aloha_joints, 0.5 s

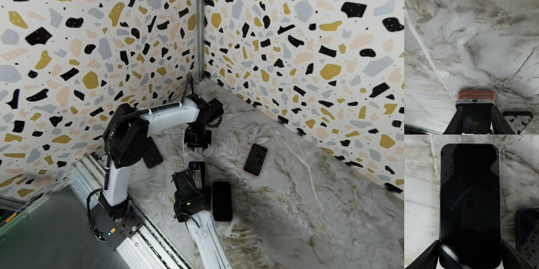R joints 66 126 93 -33 10 23, 241 146 39, 35 28 -89, 65 -76 1, 71. L joints -7 120 95 -72 6 -46, 365 248 69, -12 -10 -99, 64 -76 -1, 31. Camera 120 2 769, 38 35 -86, 67 -74 0
[-0.119, 2.100, 1.654, -1.256, 0.100, -0.807, 0.34, 1.159, 2.199, 1.617, -0.570, 0.174, 0.402, 0.77]

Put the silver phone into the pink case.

[-0.119, 2.100, 1.654, -1.256, 0.100, -0.807, 0.33, 1.158, 2.210, 1.581, -0.522, 0.176, 0.412, 0.65]
